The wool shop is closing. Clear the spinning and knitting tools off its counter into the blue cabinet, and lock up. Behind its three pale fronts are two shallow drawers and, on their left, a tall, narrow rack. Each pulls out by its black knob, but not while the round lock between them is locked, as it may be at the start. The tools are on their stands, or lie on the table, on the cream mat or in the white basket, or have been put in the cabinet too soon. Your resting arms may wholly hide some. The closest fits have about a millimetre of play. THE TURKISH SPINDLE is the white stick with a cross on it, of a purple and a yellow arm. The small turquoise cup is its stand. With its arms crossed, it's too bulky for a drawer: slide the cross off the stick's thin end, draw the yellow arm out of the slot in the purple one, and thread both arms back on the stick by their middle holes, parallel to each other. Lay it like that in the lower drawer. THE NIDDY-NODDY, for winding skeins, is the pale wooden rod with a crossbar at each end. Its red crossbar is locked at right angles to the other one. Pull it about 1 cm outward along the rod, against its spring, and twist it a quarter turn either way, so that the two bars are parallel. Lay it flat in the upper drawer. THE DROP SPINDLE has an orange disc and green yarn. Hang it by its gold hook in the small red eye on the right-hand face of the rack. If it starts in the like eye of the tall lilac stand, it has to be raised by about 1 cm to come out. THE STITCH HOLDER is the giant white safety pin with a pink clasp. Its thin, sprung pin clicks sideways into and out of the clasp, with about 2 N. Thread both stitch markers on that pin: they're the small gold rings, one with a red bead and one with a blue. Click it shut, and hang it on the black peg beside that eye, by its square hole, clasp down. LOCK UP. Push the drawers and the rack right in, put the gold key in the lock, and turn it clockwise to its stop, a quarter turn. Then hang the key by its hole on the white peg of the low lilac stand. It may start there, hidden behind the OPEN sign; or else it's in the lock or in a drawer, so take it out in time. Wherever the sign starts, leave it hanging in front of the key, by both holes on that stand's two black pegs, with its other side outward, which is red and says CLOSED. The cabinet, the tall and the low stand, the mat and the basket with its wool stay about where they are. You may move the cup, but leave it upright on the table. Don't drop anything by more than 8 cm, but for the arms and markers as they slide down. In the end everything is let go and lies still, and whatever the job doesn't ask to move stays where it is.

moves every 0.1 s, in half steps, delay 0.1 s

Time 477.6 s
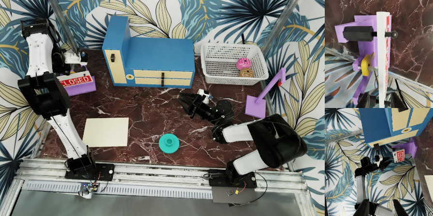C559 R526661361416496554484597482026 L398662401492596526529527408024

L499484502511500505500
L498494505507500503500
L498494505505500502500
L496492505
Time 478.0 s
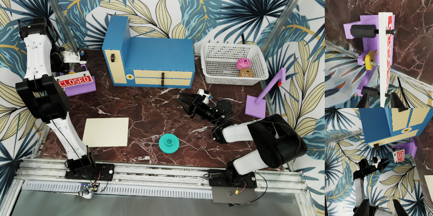C559 R526661361416496554484597482026 L398661401492596528528529409024

L497492503
L497492503
L499492502
L500492500
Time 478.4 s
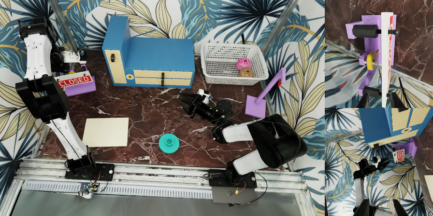C559 R526661361416496554484597482026 L398661402491595529528531409024

L501494498
hold
hold
hold
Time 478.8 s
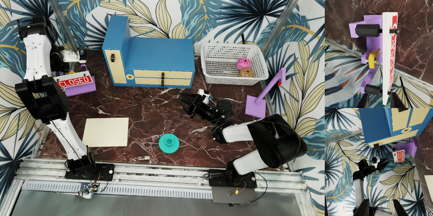C559 R526661361416496554484597482026 L398660402491595531528532410024

hold
hold
hold
hold
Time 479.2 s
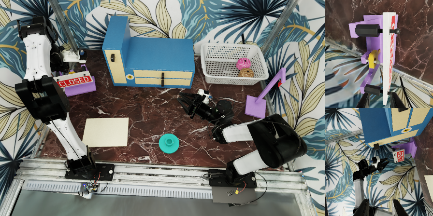C559 R526661361416496554484597482026 L398660401491595531528532409024

hold
hold
hold
hold
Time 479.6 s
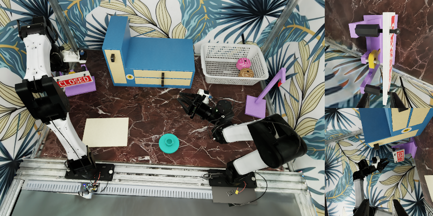C559 R526661361416496554484597482026 L398660401491595531528532409024

hold
hold
hold
hold
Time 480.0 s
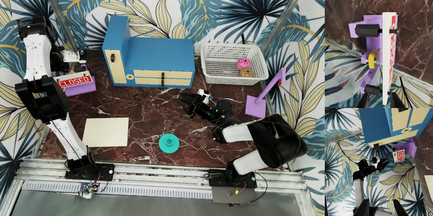C559 R526661361416496554484597482026 L398660401491595531528532409024

hold
hold
hold
hold
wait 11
done
